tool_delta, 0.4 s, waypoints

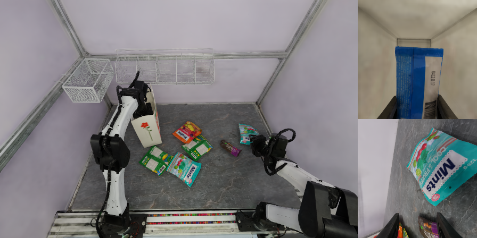R 408 695 418, -6 56 82, 31 79 -52, 51. L -192 621 533, -1 94 34, 96 -9 28, 47. Camera 792, 0 77 64, 100 0 0

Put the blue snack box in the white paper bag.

R467512505484465449506 L458497576502476500489
